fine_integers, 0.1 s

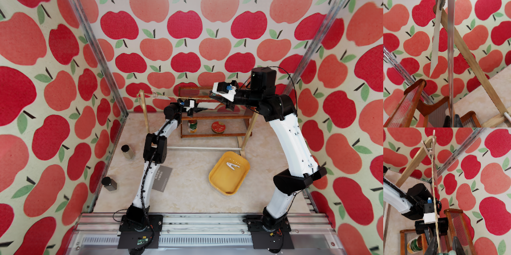R 370 -17 490, 45 86 -26, 75 -21 63, 17. L 486 -7 309, -19 -97 16, -81 6 -58, 1. Camera -122 69 882, 64 0 -77, 0 -100 1
37019,-1662,49030,-14497,-18146,-17564,1660,48556,-669,30903,5936,-15186,16188,131

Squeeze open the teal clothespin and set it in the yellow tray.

37105,-1631,48812,-14517,-18193,-17558,906,48642,-730,30568,5967,-15242,16078,0
